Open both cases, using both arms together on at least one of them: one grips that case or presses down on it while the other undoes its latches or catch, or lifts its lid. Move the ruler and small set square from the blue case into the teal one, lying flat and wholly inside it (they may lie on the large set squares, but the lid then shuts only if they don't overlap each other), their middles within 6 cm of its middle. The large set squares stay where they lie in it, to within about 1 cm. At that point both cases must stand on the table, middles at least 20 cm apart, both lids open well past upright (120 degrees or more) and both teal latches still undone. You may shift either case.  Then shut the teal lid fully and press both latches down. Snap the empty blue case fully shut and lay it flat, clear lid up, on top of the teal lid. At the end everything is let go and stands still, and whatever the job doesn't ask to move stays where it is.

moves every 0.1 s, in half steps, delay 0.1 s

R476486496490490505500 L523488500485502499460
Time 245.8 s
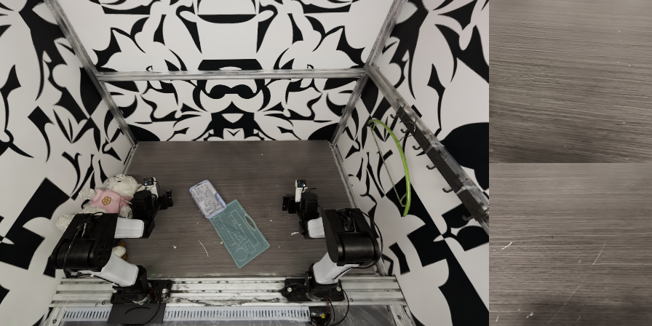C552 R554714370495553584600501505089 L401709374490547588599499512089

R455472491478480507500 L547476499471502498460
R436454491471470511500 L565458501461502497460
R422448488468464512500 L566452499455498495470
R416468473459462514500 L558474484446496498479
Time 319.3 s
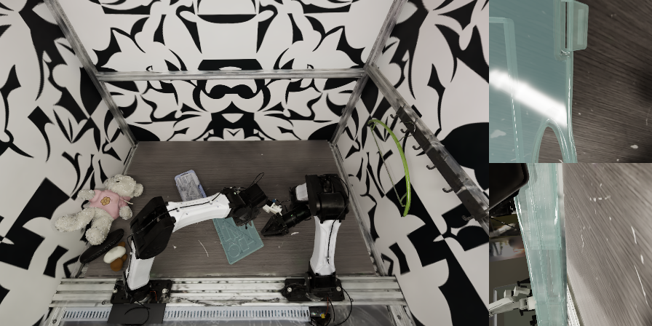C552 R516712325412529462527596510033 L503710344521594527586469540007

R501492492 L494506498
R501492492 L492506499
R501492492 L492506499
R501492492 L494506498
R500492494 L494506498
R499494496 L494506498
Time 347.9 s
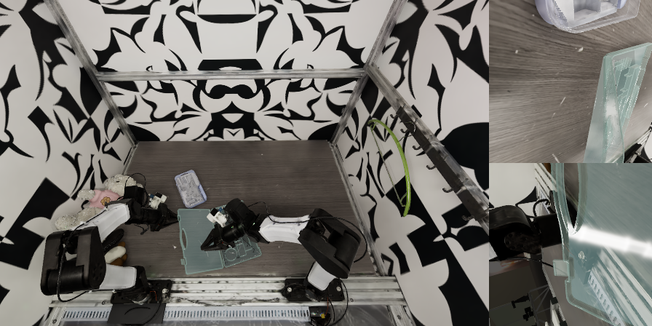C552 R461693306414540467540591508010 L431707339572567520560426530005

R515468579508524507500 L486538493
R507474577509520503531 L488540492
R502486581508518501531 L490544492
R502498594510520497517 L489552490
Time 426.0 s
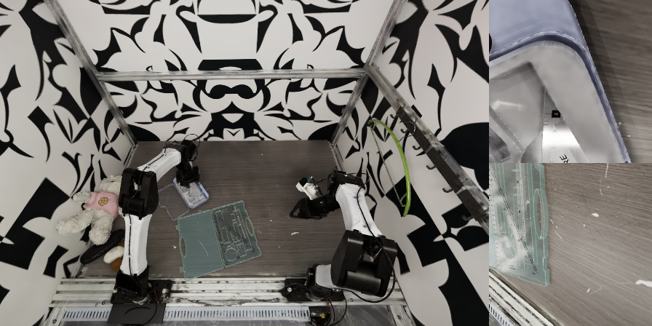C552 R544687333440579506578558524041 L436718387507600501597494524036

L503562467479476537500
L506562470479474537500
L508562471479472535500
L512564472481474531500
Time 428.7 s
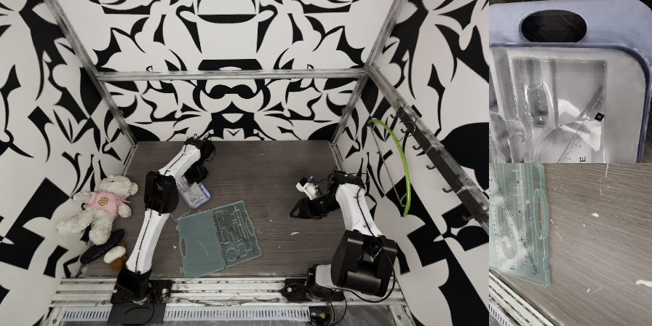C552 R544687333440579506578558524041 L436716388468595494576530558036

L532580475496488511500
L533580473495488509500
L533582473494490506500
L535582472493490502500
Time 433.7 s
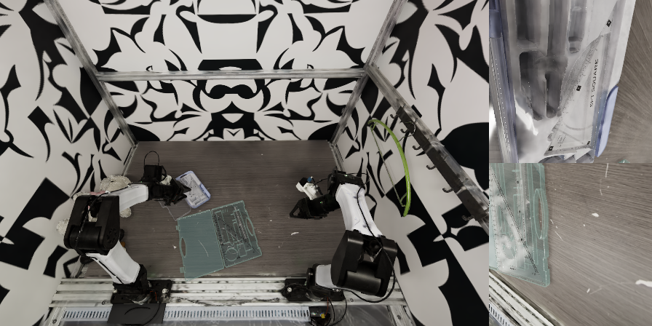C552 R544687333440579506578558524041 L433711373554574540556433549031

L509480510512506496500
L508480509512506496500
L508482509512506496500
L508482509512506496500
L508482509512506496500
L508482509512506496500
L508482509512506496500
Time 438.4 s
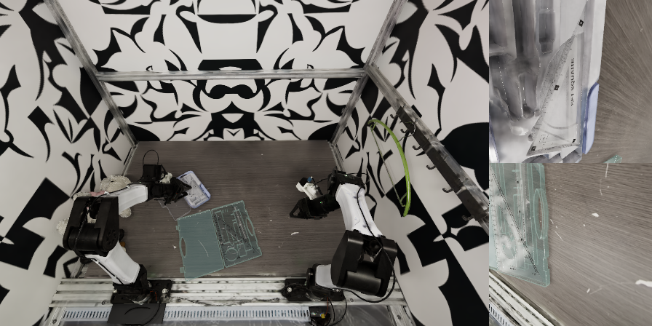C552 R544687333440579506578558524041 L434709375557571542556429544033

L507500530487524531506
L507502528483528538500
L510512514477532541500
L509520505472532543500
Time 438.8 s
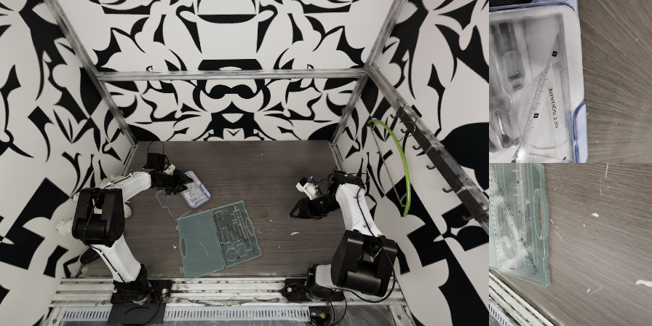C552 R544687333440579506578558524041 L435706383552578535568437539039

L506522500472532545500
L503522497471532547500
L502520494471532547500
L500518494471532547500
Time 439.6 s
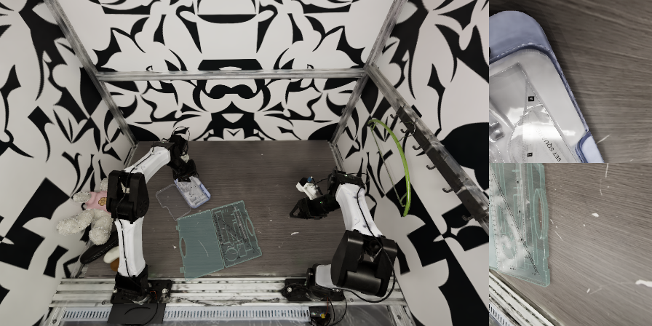C552 R544687333440579506578558524041 L438709390529595510592469524039

L498522489488508515500
L503520492492506512500
L503520491494504511500
L504518489495504509500
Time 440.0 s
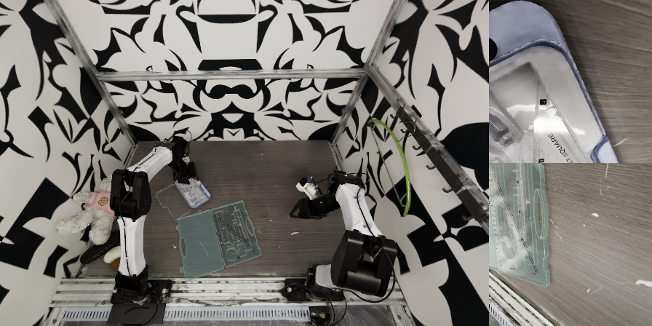C552 R544687333440579506578558524041 L437712389526596506594474523039

L503518491496504507500
L503518491494502506500
L504518489494502506500
L502518488494502506500
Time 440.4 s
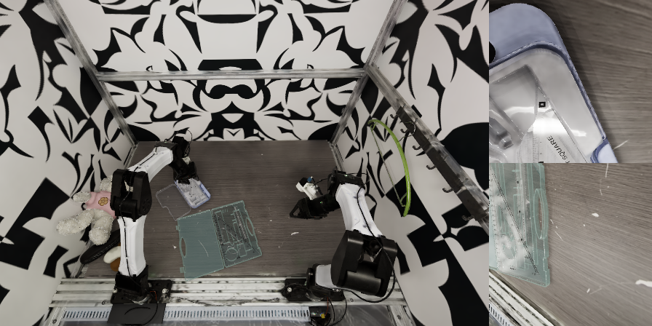C552 R544687333440579506578558524041 L437713390525597507594474522039

L502518488494502506500
L503518486494502506500
L503518486493502508500
L503516486493502508500
L502514488494502506500
L502514488494502506500
L504514489494502506500
L502514488494502506500
L502514488494502506500
L502514488494502506500
L502514488494502506500
L502516488494502506500
L502514488494502506500
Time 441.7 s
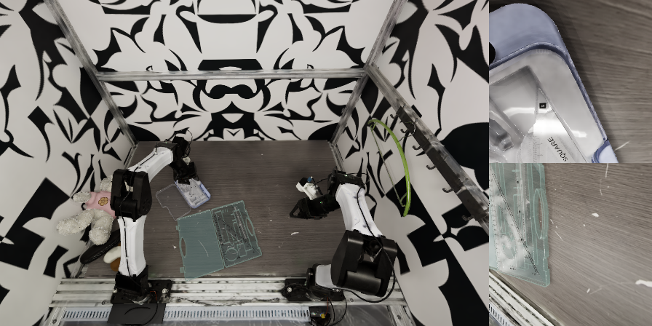C552 R544687333440579506578558524041 L437713390525597507594474522039

L502512488494502504500
L501508490494500504500
L499506489494500504500
L501506492495500502500
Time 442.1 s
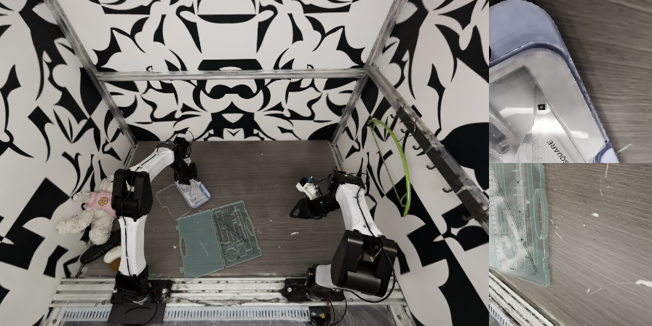C552 R544687333440579506578558524041 L437714389524597506595476522039

L501506492495500502500
L501506492
L501506492
L501506492
L501506492
L501506492
L501506492
L501504492
L502502494
L501502496
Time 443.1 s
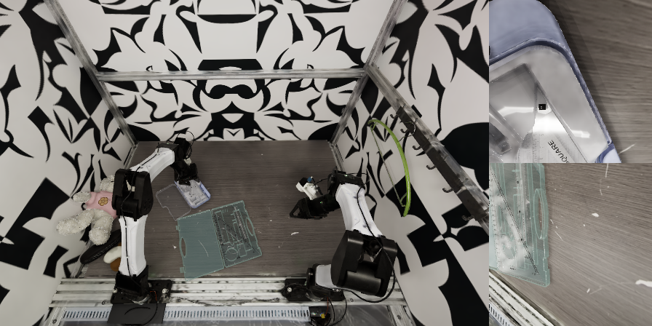C552 R544686333440579506578558524041 L438715389523597505595476522039

hold
hold
hold
hold
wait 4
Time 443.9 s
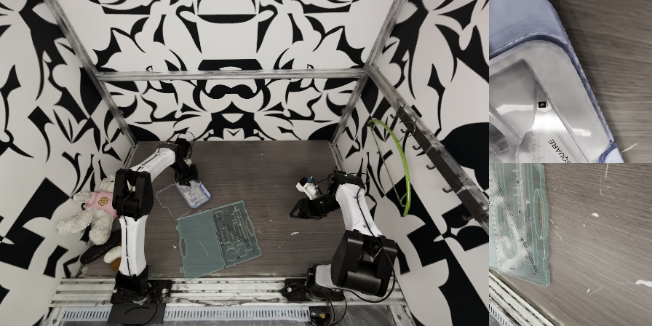C552 R544686333440579506578558524041 L438715388522597504595477522039

L499496502
L499496502
L499496502
L499496502500500500510
L499496502500500500510
L501496504502500501506
L501498504
hold
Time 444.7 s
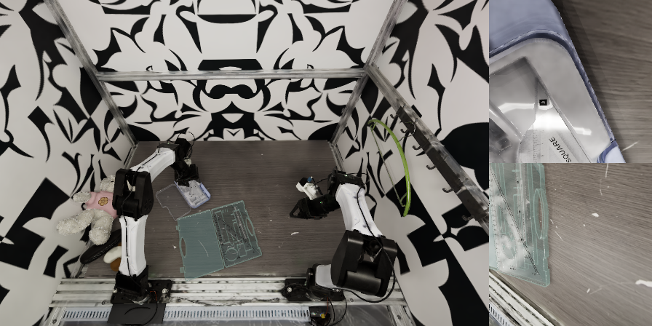C552 R544686333440579506578558524041 L438715388522597503595478522049

hold
L501502503
L501504503
L499510502
L499516502
L499518502
L500522500
L499522497
L499520497
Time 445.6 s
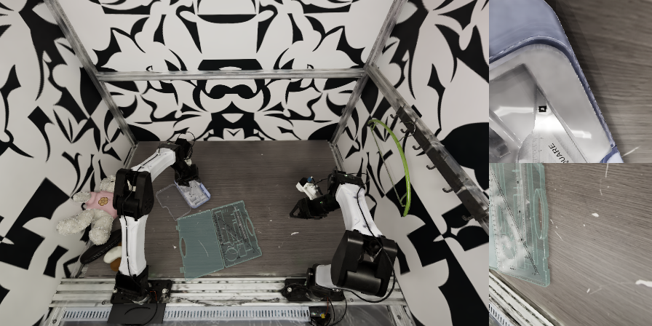C552 R544686333440579506578558524041 L438716388522597504595478522049

L501516498
L501512498
L499512497
L499512497
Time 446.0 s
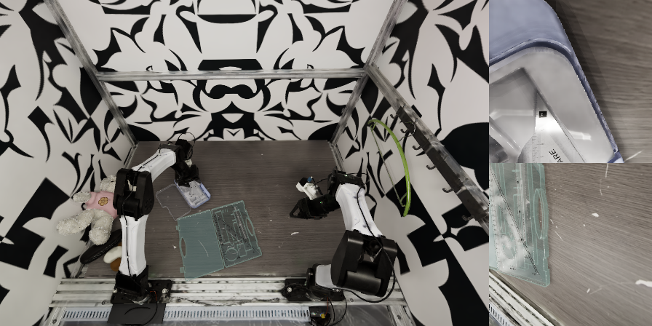C552 R544686333440579506578558524041 L438717389522597504595478522049

L499512496498500499489
L499512496498500499489
L499510496498500499493
L499510496
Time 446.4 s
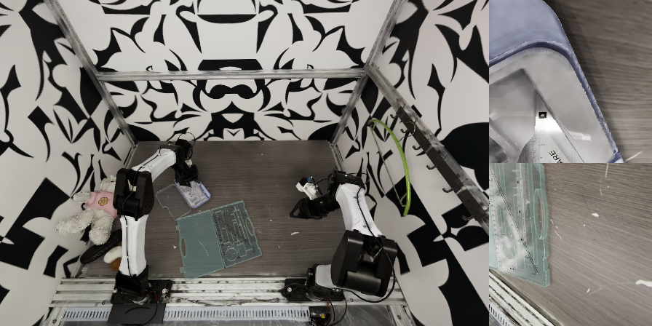C552 R544686333440579506578558524041 L438717389522597504595478522039

L499510496
L499510496
L499510496498500499490
L499510496498500499490
L499510496498500499494
L499510496
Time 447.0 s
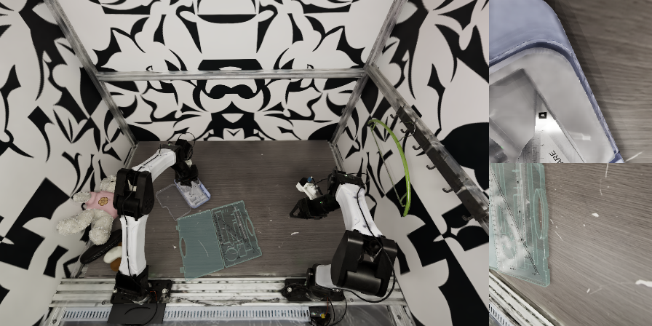C552 R544686333440579506578558524041 L438717389522597504595478522030

L499510496
L499510497
L496488505504496493492
L495466515508492488492
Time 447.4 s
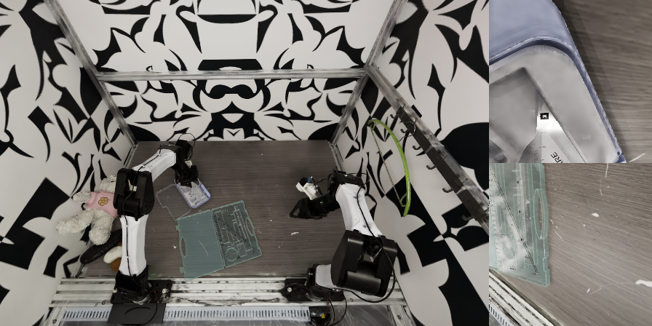C552 R544686333440579506578558524041 L438718388522598504595478522028

L498460518511486481491
L504454520511482474494
L505450523515476469492
L511444525517474468495
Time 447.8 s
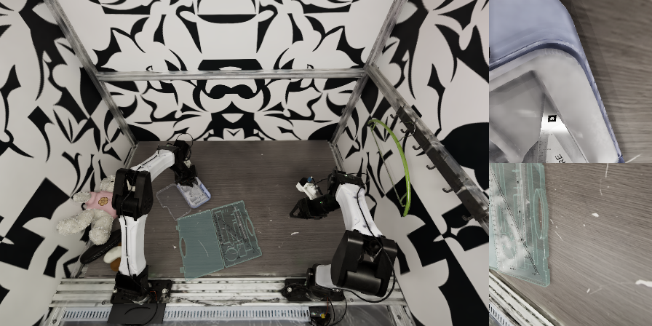C552 R544686333440579506578558524041 L438718389528596505592471528015

L514440528520472467495
L516436533522472467500
L517438537526470467500
L515440537526470467500
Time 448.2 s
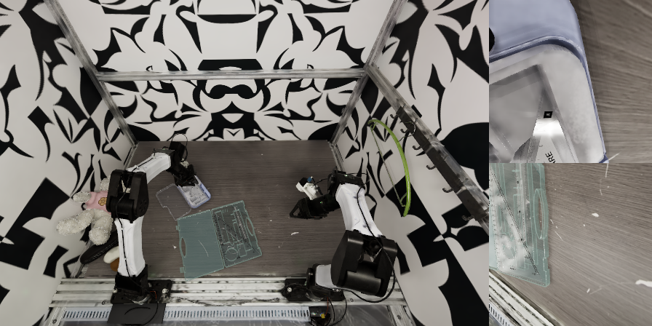C552 R544686333440579506578558524041 L439717389537592512584461537011

L524444536526472469500
L531444540527476471500
L527448543527480477500
L521450543525482483500
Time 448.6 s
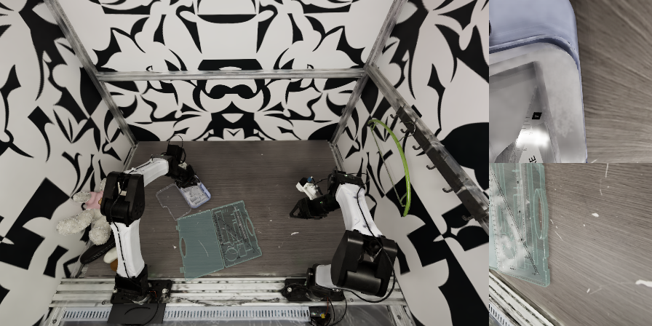C552 R544686333440579506578558524041 L442717391544587522574451546011

L521456543521488488500
L520460541518492491500
L519466538515496493500
L512470534513498494500
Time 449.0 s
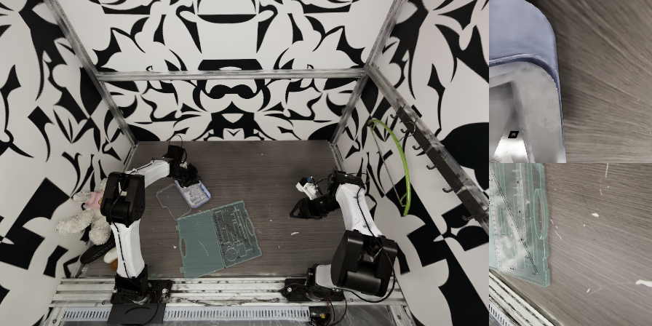C552 R544686333440579506578558524041 L444716394546584528569446548011

L508474526510498495500
L507482517508500496500
L506488508506500496500
L505492504505502498500
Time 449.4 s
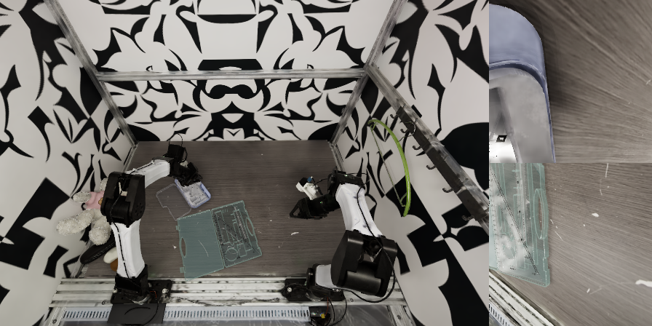C552 R544686333440579506578558524041 L444715395546584529569445548011

L506494502
L506494502
L505490504505500498500
L506488508506500496500
L506486508506502496500
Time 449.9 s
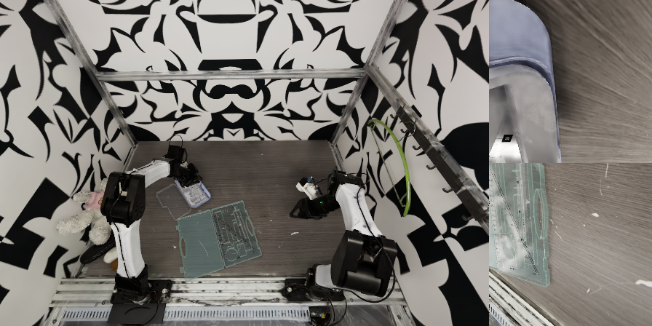C552 R544686333440579506578558524041 L444716394546584529569446548011

L506486508507502498500
L506486508505502498500
L506486508506500496500
L506486508505500498500
L506486508505502498500
L506486508505502498500
L506486508505502498500
L506486508506500496500
L506486508505500498500
L506486508505502498500
L506486508505502498500
L506486508505502498500
L506486508506500496500
L506486508505500498500
L506486508505502498500
L506486508505502498500
L506486508505502498500
L506486508505500498500
L506486508505500498500
L506486508505502498500
L506486508505502498500
R477508517499498502495 L502478505504506501523
R452514534498496506495 L499470502502510505523
R434520549497494508491 L496462499501514511513
R445516549499498508491 L494468494499514510500
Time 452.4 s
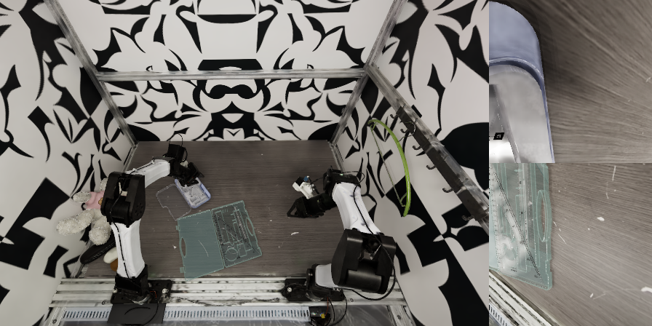C552 R540688335439579503577558525036 L444715395546584528570446547033

R445512555501500509491 L491474495499516515500
R439508561503502510491 L489482490497520516500
R426510568503500510491 L485488488495522520500
R440508558503500510491 L489490490497520516500
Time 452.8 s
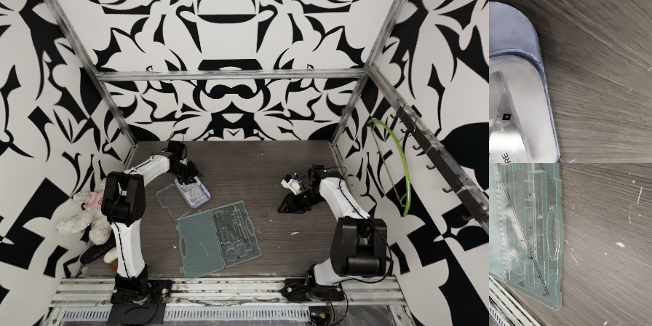C552 R530692341437578499574561527020 L443712393542588522577453543033

R439506559505502510491 L487492487496520518500
R435506565505502510492 L486492485495522520500
R424508567505498510494 L486490487495524520500
R421510570505498510500 L486488487495526521500
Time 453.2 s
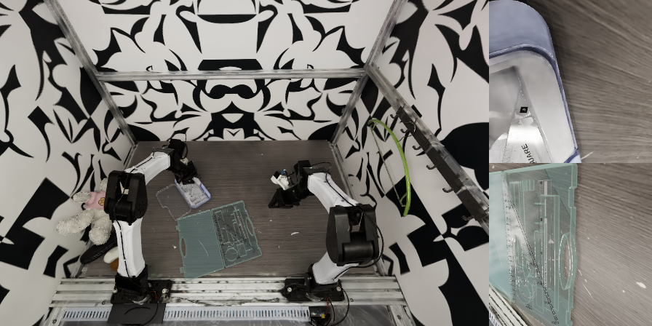C552 R520695348435576497572563528007 L441712391536592515584461538033

R421510570505498510500 L484490486493526521500
R418508571505500510500 L482490483492526523500
R416508571505498510500 L483498481493524521500
R417510569505498510500 L485504482493522519500
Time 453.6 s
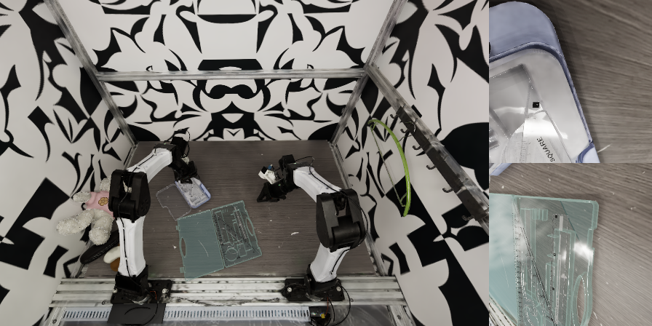C552 R510698356433574495570565529005 L439712390529595509590469531033

R420510568504498512500 L486510485494520517500
R418512565502498511500 L490508492498516512500
R417512564502498511500 L494502498500510506500
R417512564502496511500 L497496503503506503500
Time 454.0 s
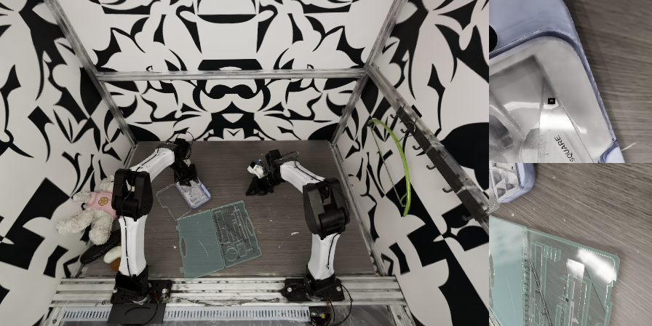C552 R499700365431572494568567531005 L437715388523597503594476525033

R415512562502496511500 L499494504501506503500
R416514560501496511500 L499496502
R420516553499496510500 L499496502
R419518552499496508500 L501494504
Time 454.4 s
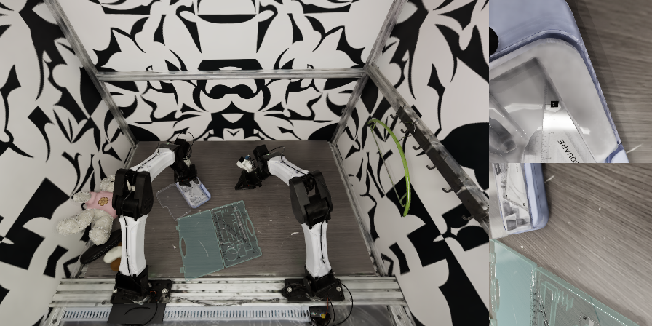C552 R487703374429570492564569533005 L437716388523597503594477524033

R419518552499496508500 L501492504
R419520550499496508500 L501492504
R420522549497494509500 L501490504
R420524547495494509500 L501490504
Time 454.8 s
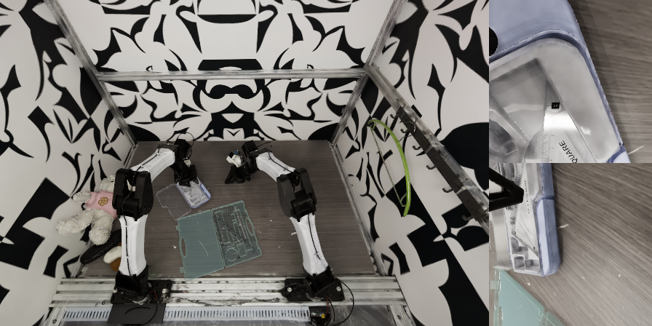C552 R475706383427568492561570536005 L437716388522597503595478524033

R423524545495494509500 L501490504
R434516539501496511500 L501490504
R446508534506498513500 L501490504
R452500536511498517500 L501490504
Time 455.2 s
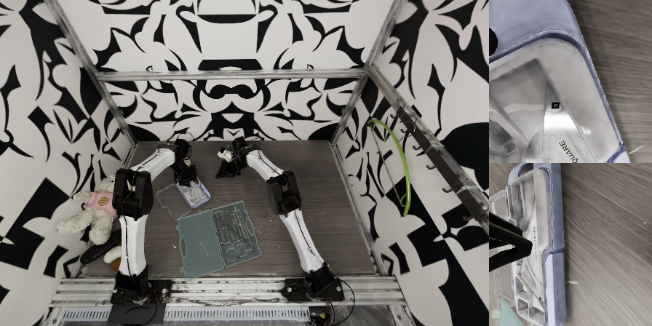C552 R464708392424564491557572539005 L437716388522597503595478523033

R450492546517498519500 L501492504
R440518541517498519500 L502496501
R435544524513496517500 L500498500
R444552508507496511500
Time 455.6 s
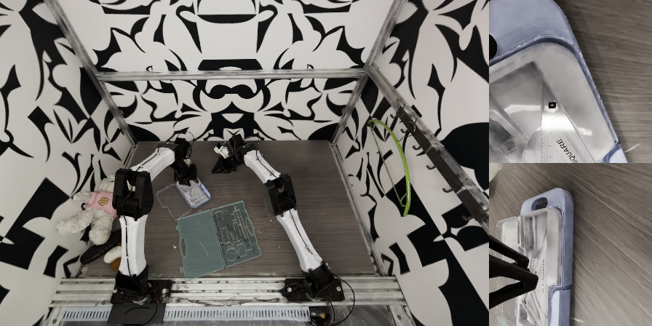C552 R459708399420559496552573545005 L437715388522597503595478522033

R451554500504496508500
R462542500502498505500
R470532502504500506500
R474528502504500506500
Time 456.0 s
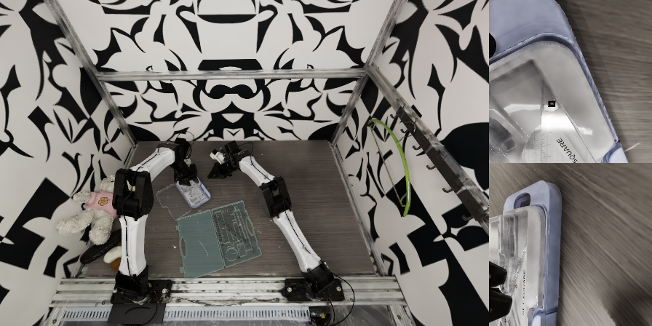C552 R453716397419559494550574544005 L437715388522597503595478522033

R473526499
R473526493
R471520492
R475518493
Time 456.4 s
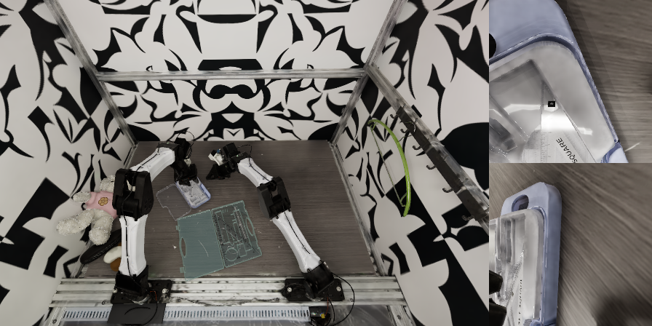C552 R451719397419558494550575545005 L437715388522597503595478522033

R475510493502500501500
R476508496499502497500
R478508497
R480510497
